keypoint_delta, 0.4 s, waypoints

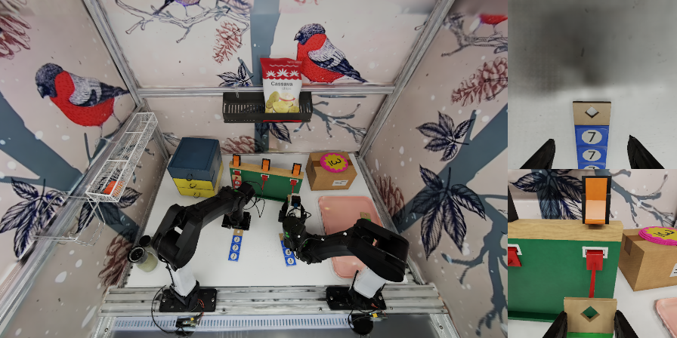R 153 738 446, 13 10 99, 99 1 -13, 42. L -76 845 378, 0 100 -1, 99 0 -13, 60. Camera 899, -1 77 64, 100 1 0

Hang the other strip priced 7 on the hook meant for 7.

R497503507510502500499501500 L500500500505499500496499501
